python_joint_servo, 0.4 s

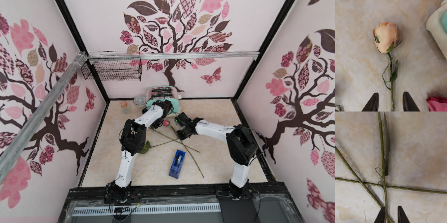R joints 39 109 76 -37 4 10, 337 -46 69, 30 15 -94, 47 -88 1, 16. L joints -30 128 110 -71 -24 -86, 415 149 90, 22 34 -91, 84 -54 0, 28. Camera -128 70 884, 64 -2 -77, -3 -100 0
right.servo_j([0.687, 1.908, 1.324, -0.647, 0.078, 0.180])
right.gripper.move(0.016)
left.servo_j([-0.519, 2.242, 1.925, -1.237, -0.412, -1.502])
left.gripper.move(0.028)

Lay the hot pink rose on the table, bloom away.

right.servo_j([0.699, 1.928, 1.304, -0.629, 0.058, 0.165])
left.servo_j([-0.519, 2.252, 1.928, -1.240, -0.413, -1.503])
